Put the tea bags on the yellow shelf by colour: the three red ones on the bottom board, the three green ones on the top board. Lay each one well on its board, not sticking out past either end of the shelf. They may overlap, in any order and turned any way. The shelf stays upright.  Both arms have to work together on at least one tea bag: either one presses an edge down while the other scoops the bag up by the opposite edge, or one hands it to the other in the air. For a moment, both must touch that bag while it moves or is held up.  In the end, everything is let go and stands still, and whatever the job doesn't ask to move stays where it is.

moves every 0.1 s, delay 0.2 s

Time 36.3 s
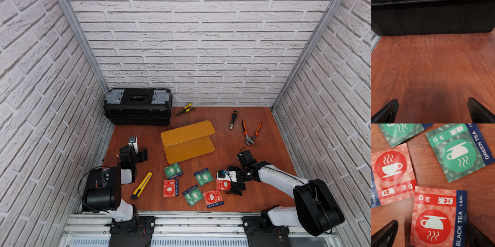C552 R552727326449586506508498600088 L423719378490547588600505508089

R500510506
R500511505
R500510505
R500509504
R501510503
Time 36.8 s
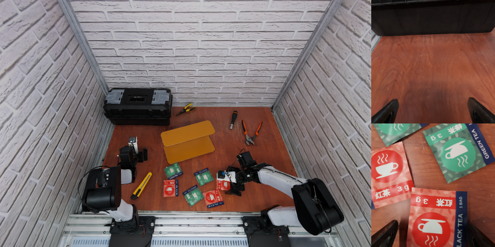C552 R552729327448585508509496600088 L423719378490547588600505508089

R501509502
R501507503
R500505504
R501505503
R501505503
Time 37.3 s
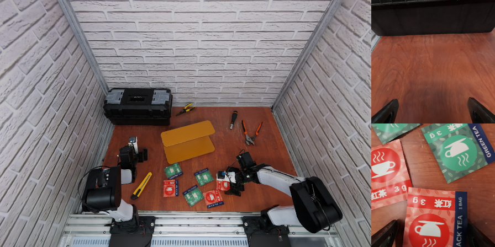C552 R552730327448585508509496600088 L423719378490547588600505508089

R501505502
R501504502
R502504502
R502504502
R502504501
